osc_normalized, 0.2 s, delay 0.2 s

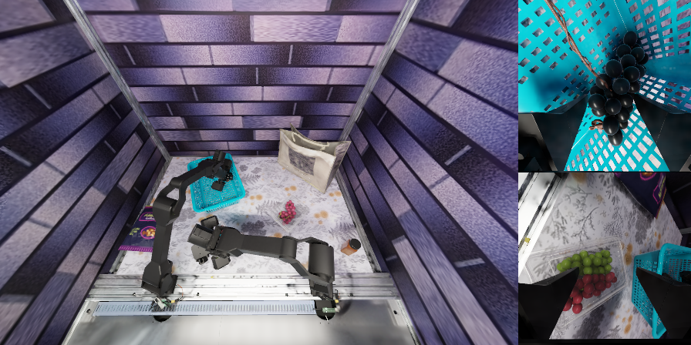R 149 128 106, 33 43 -84, 80 34 49, 86. L 537 135 35, 45 -13 -88, 83 -30 47, 68. Camera -52 -69 795, 64 0 -77, 1 -100 0

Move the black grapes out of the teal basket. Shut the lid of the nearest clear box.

[0.002, 0.003, 0.005, 0.000, 0.000, 0.000, -1.00, 0.000, 0.000, 0.000, 0.000, 0.000, 0.000, -0.58]
